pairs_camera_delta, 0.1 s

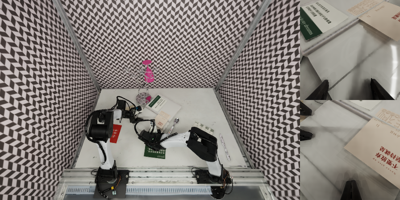R 24 220 905, 0 -23 97, 100 -6 -2, 0. L -73 128 983, 80 15 58, 23 81 -54, 63. Camera 881, -1 -63 -78

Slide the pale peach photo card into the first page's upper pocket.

R: position x=+0 y=-5 z=-4 rotation rx=+0.5 ry=-0.5 rz=+1.1 | L: position x=-2 y=+13 z=+9 rotation rx=-2.0 ry=-2.3 rz=+1.2 grip=+2
